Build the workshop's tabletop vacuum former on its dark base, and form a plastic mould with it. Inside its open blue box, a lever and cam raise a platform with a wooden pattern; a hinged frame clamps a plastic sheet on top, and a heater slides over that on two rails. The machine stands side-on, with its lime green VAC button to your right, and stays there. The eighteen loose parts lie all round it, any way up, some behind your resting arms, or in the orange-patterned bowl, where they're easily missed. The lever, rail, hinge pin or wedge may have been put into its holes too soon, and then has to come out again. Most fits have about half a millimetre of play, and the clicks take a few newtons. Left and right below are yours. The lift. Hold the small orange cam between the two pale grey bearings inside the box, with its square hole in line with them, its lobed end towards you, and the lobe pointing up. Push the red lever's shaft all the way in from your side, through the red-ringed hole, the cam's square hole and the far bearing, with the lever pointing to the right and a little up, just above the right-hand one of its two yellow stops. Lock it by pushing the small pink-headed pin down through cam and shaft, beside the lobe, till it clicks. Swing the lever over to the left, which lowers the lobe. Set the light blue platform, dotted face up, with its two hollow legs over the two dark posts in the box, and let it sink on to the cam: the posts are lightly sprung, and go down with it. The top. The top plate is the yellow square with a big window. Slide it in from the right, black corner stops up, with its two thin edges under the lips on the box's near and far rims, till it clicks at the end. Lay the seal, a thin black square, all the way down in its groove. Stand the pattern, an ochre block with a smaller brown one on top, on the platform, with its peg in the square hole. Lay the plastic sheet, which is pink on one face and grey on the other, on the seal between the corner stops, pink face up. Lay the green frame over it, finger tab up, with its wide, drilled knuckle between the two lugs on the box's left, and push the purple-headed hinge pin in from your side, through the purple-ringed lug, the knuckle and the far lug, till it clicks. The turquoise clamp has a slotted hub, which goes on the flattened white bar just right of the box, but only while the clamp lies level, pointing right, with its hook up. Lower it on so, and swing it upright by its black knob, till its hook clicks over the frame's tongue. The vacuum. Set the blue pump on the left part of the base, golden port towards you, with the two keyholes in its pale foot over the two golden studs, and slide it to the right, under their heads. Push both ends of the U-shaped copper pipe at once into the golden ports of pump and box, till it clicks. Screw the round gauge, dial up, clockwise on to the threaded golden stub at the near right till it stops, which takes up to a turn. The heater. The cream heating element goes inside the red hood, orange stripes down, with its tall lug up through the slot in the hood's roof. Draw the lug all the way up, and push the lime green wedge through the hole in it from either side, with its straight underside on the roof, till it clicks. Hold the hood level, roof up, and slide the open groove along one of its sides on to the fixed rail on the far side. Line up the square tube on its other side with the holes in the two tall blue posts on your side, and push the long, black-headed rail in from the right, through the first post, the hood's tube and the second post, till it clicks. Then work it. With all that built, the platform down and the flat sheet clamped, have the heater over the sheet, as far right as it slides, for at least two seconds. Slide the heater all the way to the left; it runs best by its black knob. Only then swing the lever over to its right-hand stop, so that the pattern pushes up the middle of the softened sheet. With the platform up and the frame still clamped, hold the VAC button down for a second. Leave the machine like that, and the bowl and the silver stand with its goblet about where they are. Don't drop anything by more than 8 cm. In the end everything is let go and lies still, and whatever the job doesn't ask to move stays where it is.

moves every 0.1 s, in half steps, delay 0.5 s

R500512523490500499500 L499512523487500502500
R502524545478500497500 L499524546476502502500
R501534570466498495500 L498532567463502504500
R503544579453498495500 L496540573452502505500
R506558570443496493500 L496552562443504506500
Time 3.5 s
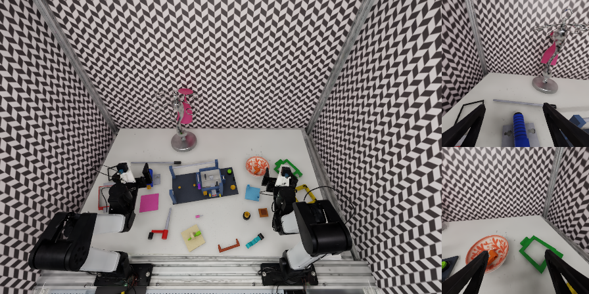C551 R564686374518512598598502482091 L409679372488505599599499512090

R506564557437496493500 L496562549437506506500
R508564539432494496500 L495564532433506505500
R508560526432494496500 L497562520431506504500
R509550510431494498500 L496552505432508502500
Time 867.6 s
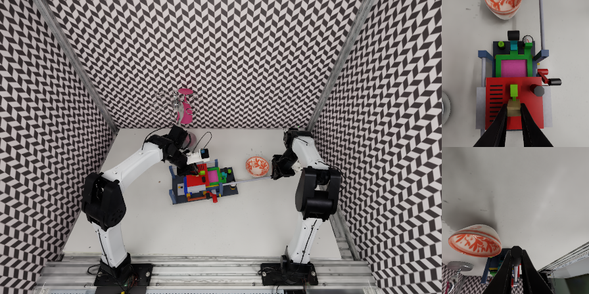C551 R562700368473596489519494402015 L476685368548587508515501401020

R488500498
R494502500
hold
hold
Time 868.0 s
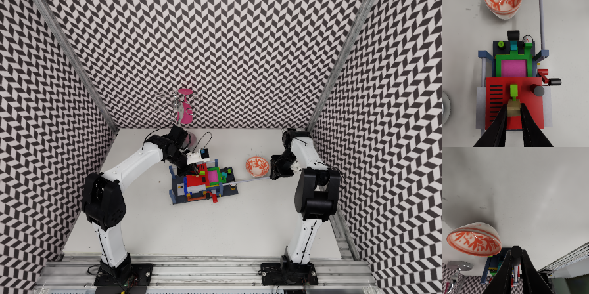C551 R561700368473596489518494402015 L476685368548587508515501401020

hold
hold
hold
hold
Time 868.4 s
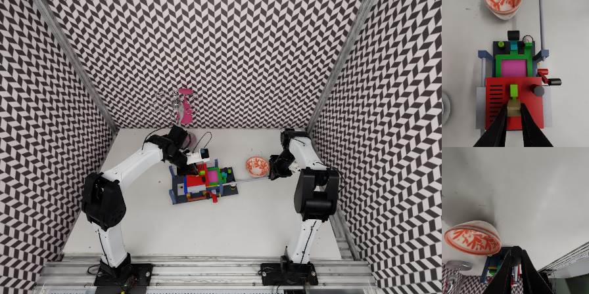C551 R559700367473596489518494402015 L476685368548587508515501401020

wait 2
R490500499
R480500497
R470500496
R468500495
R470498494
R472498495
R472500495
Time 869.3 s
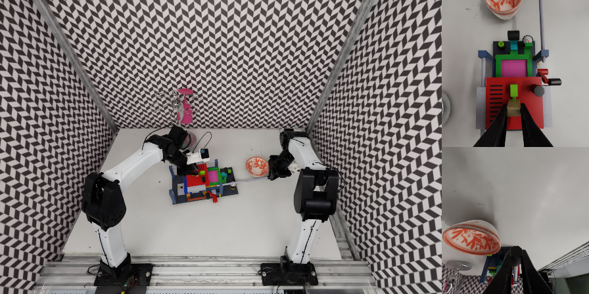C551 R558700367473596489518494402015 L476685368548587508515501401020

R470500494
R480500497
R488500498
R492500497
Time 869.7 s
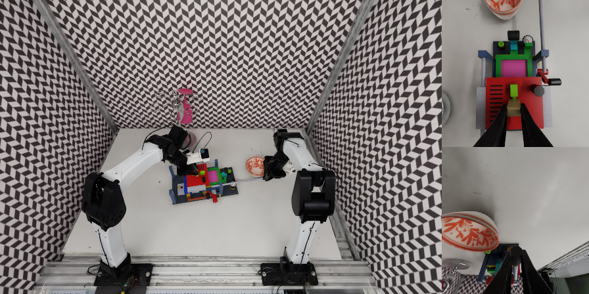C551 R552700366473596489519494402015 L476685368548587508515501401020

R492500499
R490500499
R489500501
R490498499
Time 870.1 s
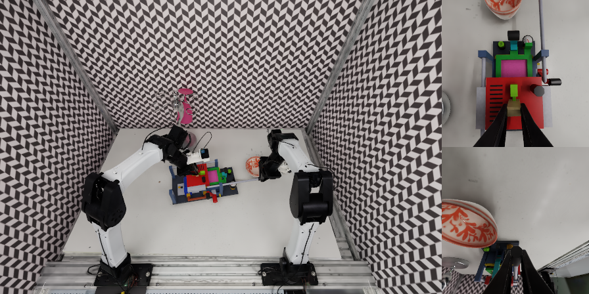C551 R548700366473596489519494402015 L476685368548587508515501401020

R487498500
R485500499
R484500499
R489500501
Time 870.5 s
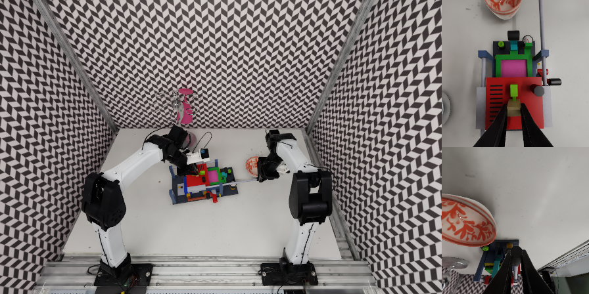C551 R546700365473596489519494402015 L476685368548587508515501401020

R497500501
hold
hold
hold
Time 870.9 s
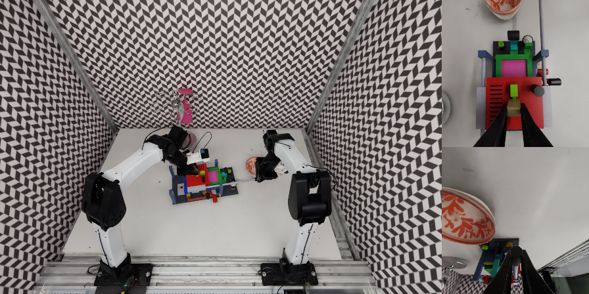C551 R544700365473596489518493402015 L476685368548587508515501401020

R491500501
R480500497
R472500497
R467500497
R468500495
R467502497
R479502499
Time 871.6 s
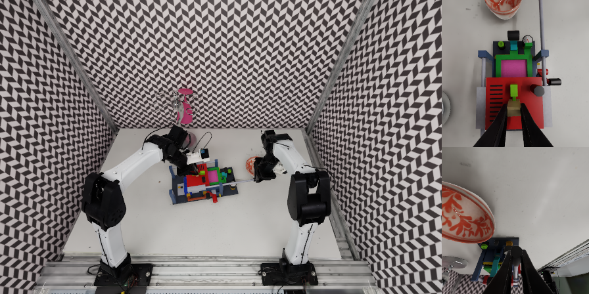C551 R542700364473596489518493402015 L476685368548587508515501401020

R481502500
R482502498
R479502499
R487500500
